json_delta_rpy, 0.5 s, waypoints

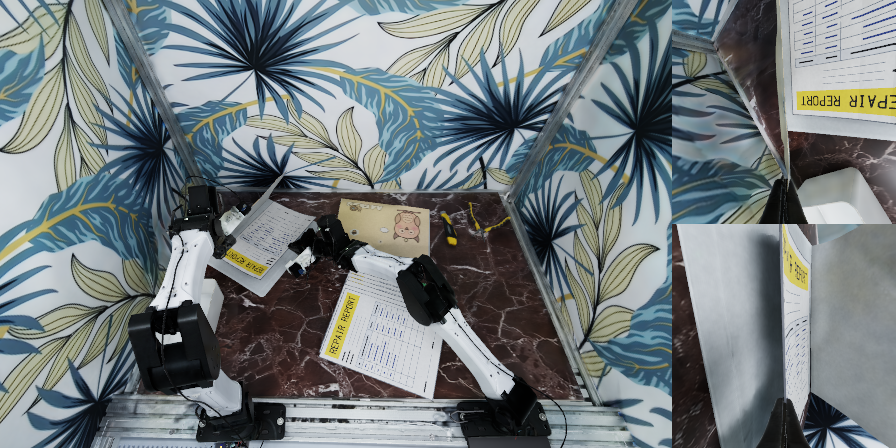R 479 219 43, 33 85 -41, 23 35 91, 1. L 405 400 191, 50 26 -83, -51 -68 -52, 2. Camera -105 79 896, 62 0 -79, -1 -100 -1

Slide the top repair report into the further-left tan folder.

{"right": {"position": {"x": -5.6, "y": 3.9, "z": -5.4}, "rotation": {"roll": -0.8, "pitch": 0.4, "yaw": 0.5}, "grip": 0.00}, "left": {"position": {"x": 0.1, "y": 0.1, "z": 0.1}, "rotation": {"roll": 0.1, "pitch": -0.1, "yaw": 0.0}, "grip": 0.00}}
